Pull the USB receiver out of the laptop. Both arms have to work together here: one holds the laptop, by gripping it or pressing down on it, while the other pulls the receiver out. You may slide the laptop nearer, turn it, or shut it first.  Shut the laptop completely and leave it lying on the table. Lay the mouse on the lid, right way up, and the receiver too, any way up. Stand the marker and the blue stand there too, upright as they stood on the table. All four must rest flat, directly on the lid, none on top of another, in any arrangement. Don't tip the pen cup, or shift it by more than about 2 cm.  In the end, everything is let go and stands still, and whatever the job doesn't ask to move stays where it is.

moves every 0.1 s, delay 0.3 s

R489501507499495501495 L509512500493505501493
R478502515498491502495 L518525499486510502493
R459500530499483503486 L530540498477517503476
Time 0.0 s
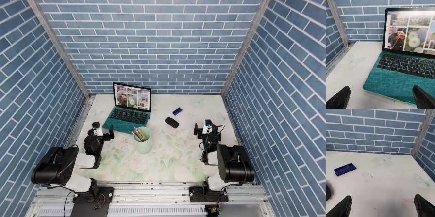C550 R567690377503515599599490499092 L409695373493518598600501506092

R442495543500476504489 L541547497472523503480
R431493551501472505482 L543542498474523502475
R427492552501470505487 L540537498476521501485
R425495551500469505480 L530531498481516501485
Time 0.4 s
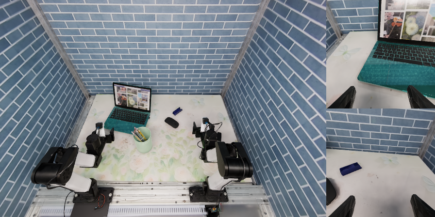C550 R559691384491517598599491511077 L415705372503536593600503496066

R425498549499469505487 L523525498485513500493
R425501548498468505481 L514515498491509500493
R425504547497468505487 L510507500496506500500
R426507546496468505481 L508501502499504500500
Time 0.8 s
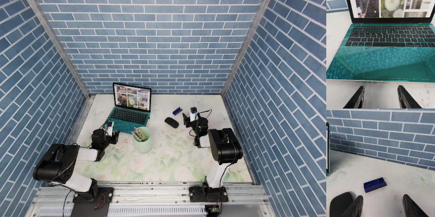C550 R538688403462514592592494539053 L424714372517553583598501479045

R426510544496468504487 L506499503500503500500
R428512542496469504481 L506497503
R430514540495470503488 L505497503
R441513533495475503487 L505497503
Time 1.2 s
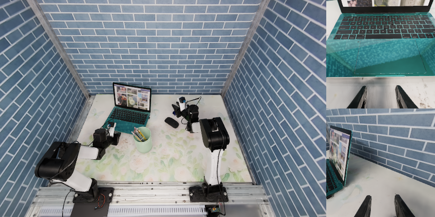C550 R516688421437510577577497564029 L425717371519557580597499477042

R451512527496479502493 L504497503
R464512517496485501494 L503499502
R473510513497488501500
R481506507498492501500
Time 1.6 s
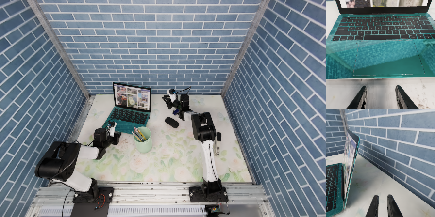C550 R498688436420507559559497581011 L426716372521556580597500475042

R486501505500495501500
R490501501499497501500
R491502499
R491505498498497501500
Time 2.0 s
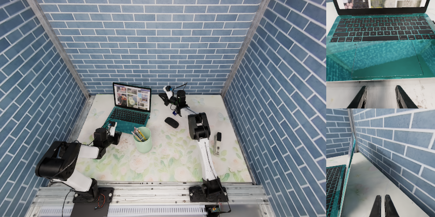C550 R494689441415506553553497585007 L427716372521556580597499474042

R492506498498497500500
R491505498
R492505498
R493505498
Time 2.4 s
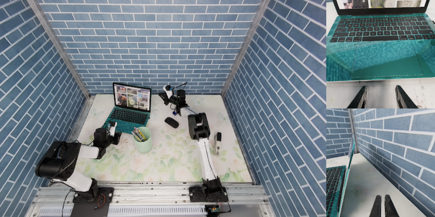C550 R493688441415505553553497585007 L427716372521556580597499474042

R495505498
R498502500
hold
R501498501
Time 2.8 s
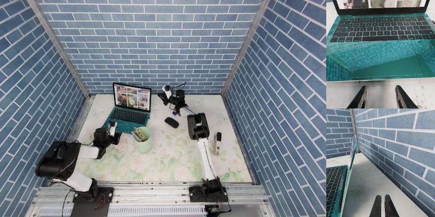C550 R491689441414506551551498586007 L427716372521556580597499474042

R501498501
hold
hold
hold
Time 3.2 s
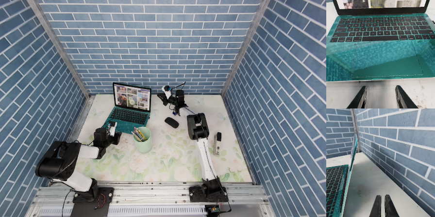C550 R491689441414506550550498586007 L427716372521556580597499474042

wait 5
L500502504502500500500
L501505508504500500500
L501508510503500500500
L501508510504500500500
R492504503498502500500 L501507508502500500500
R484509507496503499500 L500509505500500500500
R469509509496503499500 L499518496493499501500
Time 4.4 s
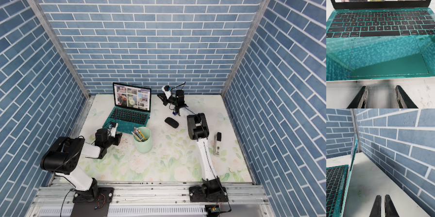C550 R491689441414506550550498586007 L427721372521558579597499474042

R455511508496502499500 L498530486487499502500
R455502499498499499500 L497533481485499502500
R462492492501498500500 L497536477484499502500
R476486478501496499500 L497536477484499502500
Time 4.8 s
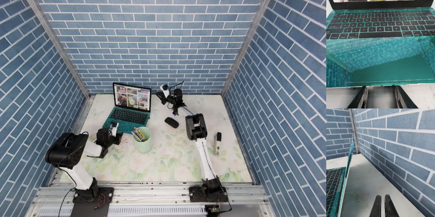C550 R484688444414505551551497586007 L427722375521556580597500474042

R485479470502495499500 L497535477484499502500
R486478456500491497500 L497535477483499502500
R480465447502487496500 L497536476483499502500
R474459439504483496500 L497535476483499502500
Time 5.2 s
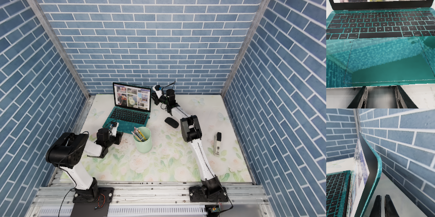C550 R475692439413509549549500587007 L427722375521556580597500474042

R467461430505478495500 L497535477483499502500
R461471423504474494500 L497536476483499502500
R458480419503472493500 L497535477484499502500
R459494420502473491500 L497535477484499502500
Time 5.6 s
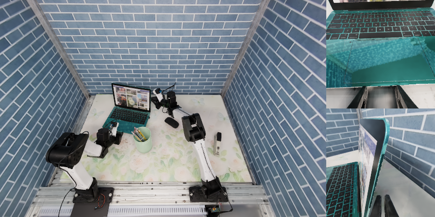C550 R477692430413517546547503588006 L427722375521556580597500474042

R461506421500475489500 L497535476483499502500
R464520422496478485500 L497535476483499502500
R469532424493481480500 L497535476483499502500
R474544429490485474500 L497535477483499502500
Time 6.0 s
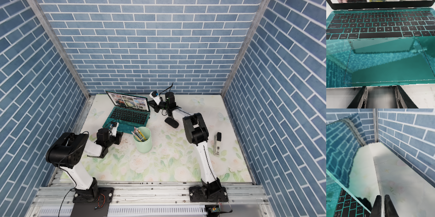C550 R472691417410525536536497593006 L427722375521556580597500474042

R481553436488489469500 L497535477483499502500
R490553449488492468500 L498514486492500501500
R497548461490495468500 L500493495500500500500
R502537475493497474500 L499491491496500500500
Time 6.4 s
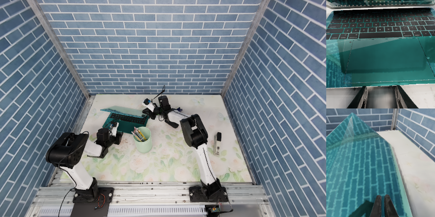C550 R463701400413544522523496597006 L427722375521556580597500474042

R506538482493498477500 L497488487494499500500
R508536483492498482500 L495482486491497501500
R507529484492498486500 L493481486487495501500
R510513484493498489500 L491491492475488503500
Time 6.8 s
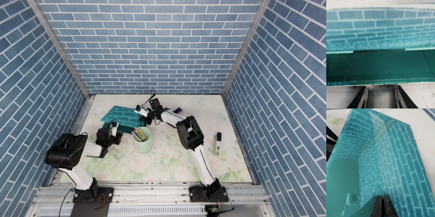C550 R459706394424562518518495598006 L427720374521557579597499474042

R512498485494498492500 L489503495464482505500
R519495489495498491500 L490509505458479506500
R527493494495498490500 L489513508455477507500
R542498506496500487516 L489516508460480506500
